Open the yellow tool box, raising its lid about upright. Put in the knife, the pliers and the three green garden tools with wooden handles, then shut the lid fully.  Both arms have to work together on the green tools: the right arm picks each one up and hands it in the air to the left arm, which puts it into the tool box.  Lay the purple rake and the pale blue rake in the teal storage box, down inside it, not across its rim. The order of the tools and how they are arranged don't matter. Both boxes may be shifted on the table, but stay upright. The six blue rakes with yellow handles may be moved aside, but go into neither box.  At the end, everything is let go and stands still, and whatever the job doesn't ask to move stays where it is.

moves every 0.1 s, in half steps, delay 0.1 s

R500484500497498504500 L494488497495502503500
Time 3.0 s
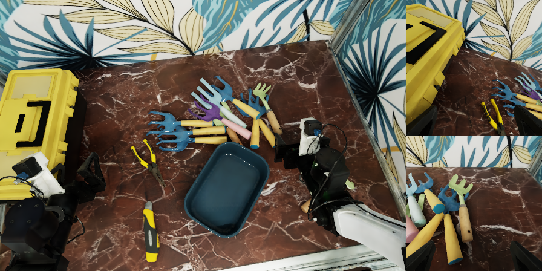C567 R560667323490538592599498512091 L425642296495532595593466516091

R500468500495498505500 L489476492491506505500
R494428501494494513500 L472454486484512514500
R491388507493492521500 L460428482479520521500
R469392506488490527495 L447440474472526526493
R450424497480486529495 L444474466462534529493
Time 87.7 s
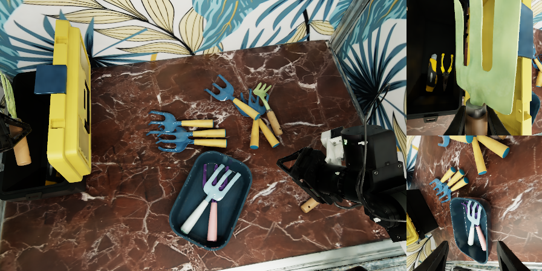C567 R544641289456580540569559459059 L410614302516583553593469521022

R572560480493528477500 L453600536484502524490
R559546482495524481500 L459584533485502518490
R559544486497524481496 L461588533485502520490
R562546487497526481500 L461588533485504520490
R571556484495530477500 L459602531482504524490
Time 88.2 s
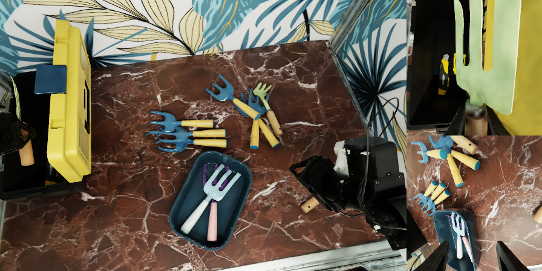C567 R554648287470585543569551448057 L404626306507588547596481522022

R556544488497524481500 L466588527483504518490
R556540490499522482500 L464590525483504518490
R562542491499524480500 L464592525483504520490
R573552486499530478500 L462606525481504522490
R556540488499522482500 L471592520481504518490
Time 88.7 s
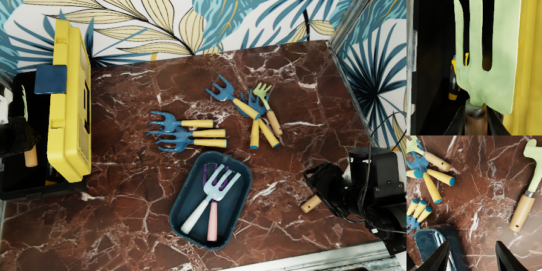C567 R564656286485588545566542438056 L398639309499592539597492523022

R556538488499522482500 L472594512481506520490
R558538492501524480500 L471594506481506522490
R566548487499528478500 L468608499479506523490
R552538487499522482500 L473588502481504518490
R544526490500518486500 L474592496481504518490
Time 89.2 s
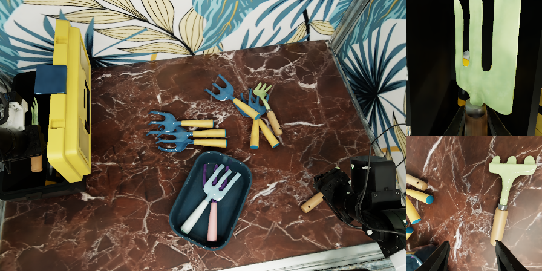C567 R575665284502590544561534428056 L393655309489595529597505522022

R533518495502514488500 L477588495483504518490
R532520490499514490500 L477594489481504518490
R526520488499510490500 L481584491482504516490
R520516489499508492500 L482576495486504514490
R516512488499506494500 L486568496488504510490
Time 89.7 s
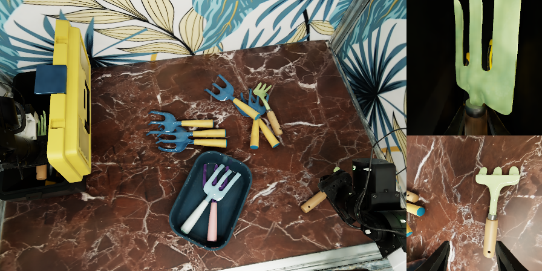C567 R578666284507589545559533426056 L390665307482596524597513521022

R514510490499506496500 L491564495489504508490
R512510490499506496500 L492560497489504507490
R510510487497504495500 L492558497489504507490
R508508489497504495500 L495556495487504506490
R505506493 L495550493487504504490
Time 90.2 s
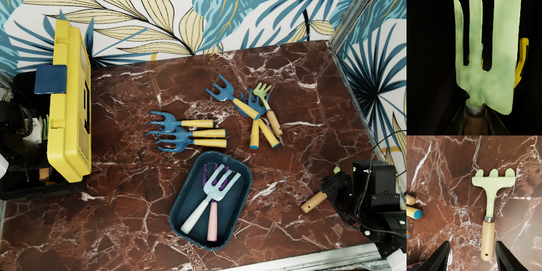C567 R579667284509589545558532425056 L389670307479595523597516520022

R503506492 L497550492489502505490
R503504494 L499552490490502503490
R501502496 L499552490488502502490
L499544494490502503490
L499538494490502503490
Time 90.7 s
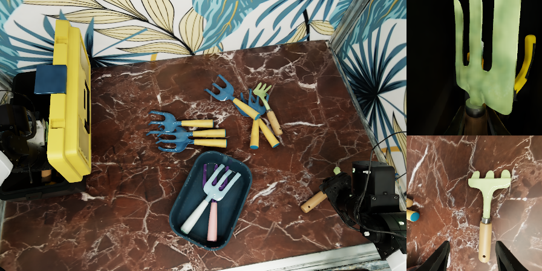C567 R580668283511589544557531424056 L389673307478595522597517520022

L499536492490502503490
L499538490488502502490
L499538490488502502490
L499534490490502503490
L501520492494502501490
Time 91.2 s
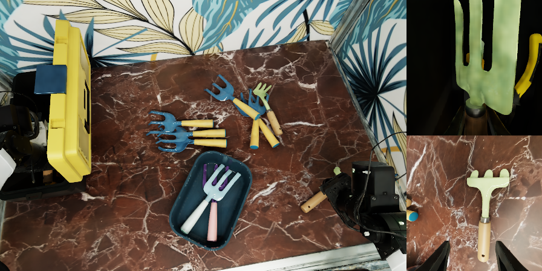C567 R580668283511589544557530424056 L389676307478595520596518519022

L498506498
L498498502
hold
hold
hold
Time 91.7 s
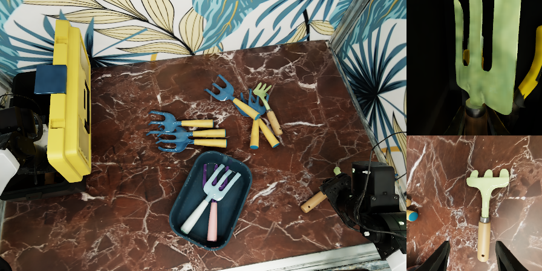C567 R580668283511589544557530424056 L389678306477596518596519518022

hold
R500506502496500501500 L500498500500500500516
R500512500492500501500 L500498500500500500516
R500528500482502501492 L500498500500500500514
R500538502474502500492
R499546504467502501494 L500486500502500500500
R499550506465502501500 L500474500506500501500
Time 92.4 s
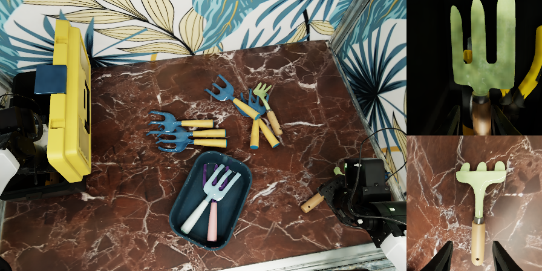C567 R580674282512594532557520420048 L389678306477596518596519518036

R499548504468502499500 L502444502514500504500
R500546502470502500500 L502420502520500505500
R500532502478502501500 L502414502522500505500
R499518504486500500500 L502416502522500505500
R499508504492500501500 L502434498516500504500
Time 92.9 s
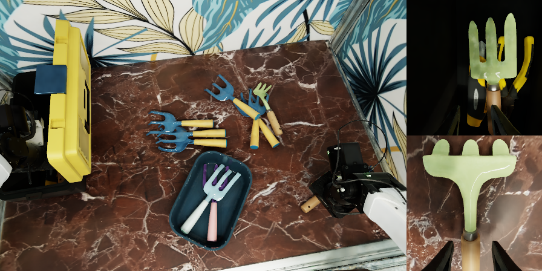C567 R580684282512599510556502417047 L388669307475593526596520519036

R499506504 L505446497512500504500
R500506502 L505452497512500504500
R500506500494500501500 L505454495510500503500
R500504502 L505458495510500501500
L505462495508500501500
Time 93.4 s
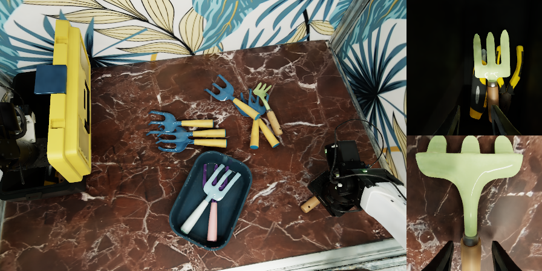C567 R580686282512599507556499417047 L388662307473591532596521521036

L505466495508500501500
L505466495508500501500
L505464495508500501500
L505468495508500501500
L505474495
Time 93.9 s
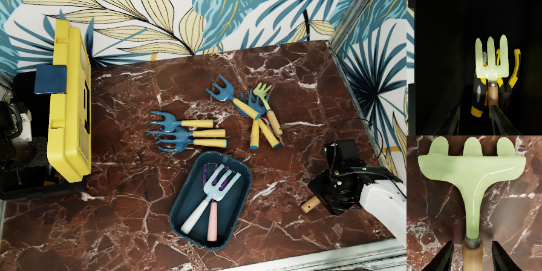C567 R581686283512599507556499417047 L388658307472590535595521521036

L505478495
L505482497
L505482495
L505484497
L505490497
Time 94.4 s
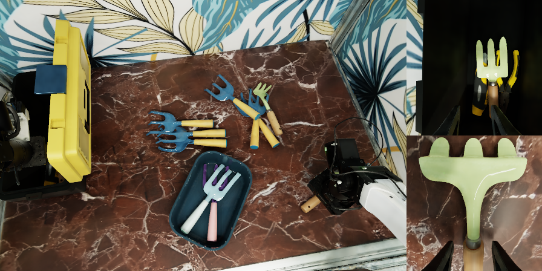C567 R581686283512599507556499417047 L388656307472589536595521522036

L504498499
L502504498
L502504498
hold
hold
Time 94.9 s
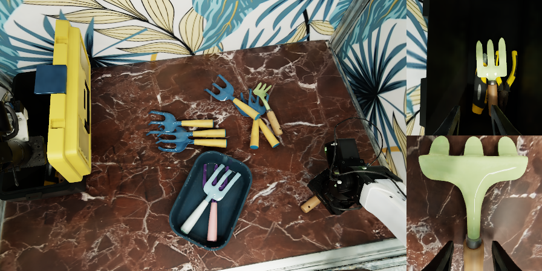C567 R580686282512599507556499417047 L389655307472589537595521521036

R500500500500500500460
R500500500500500500460
R500500500500500500473
R500500500500500500478
R500500500500500500478
